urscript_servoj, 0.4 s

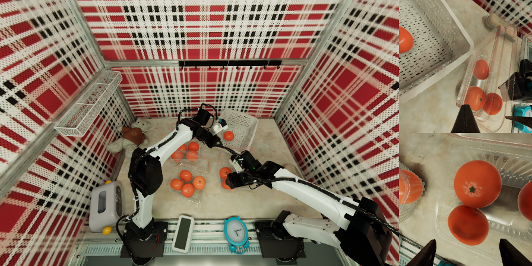R joints 37 73 46 -43 -8 24, 201 -120 101, 18 31 -93, 28 -93 -25, 76. L joints -34 117 107 -48 37 14, 359 -56 200, 0 -73 -68, -85 -35 38, 0. Camera -51 54 796, 64 0 -77, -1 -100 0
servoj([0.6475, 1.2656, 0.8075, -0.7577, -0.1387, 0.4228]) # right
rq_move(51) # right
servoj([-0.5926, 2.0449, 1.8590, -0.8347, 0.6490, 0.2433]) # left
rq_move(255) # left

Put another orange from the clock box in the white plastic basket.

servoj([0.7015, 1.3187, 0.6810, -0.5670, -0.0963, 0.5533]) # right
rq_move(33) # right
